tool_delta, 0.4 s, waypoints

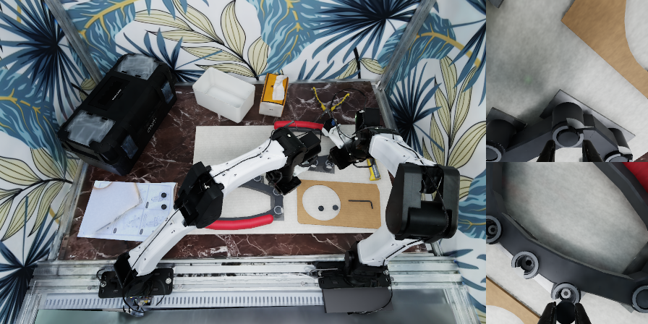R 290 811 476, -24 91 33, 83 2 56, 16. L 109 828 375, 1 100 0, 57 -1 -82, 24. Camera 887, -1 87 49, 100 1 0

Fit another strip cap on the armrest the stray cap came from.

R499500501500500500485 L499500501500500500499
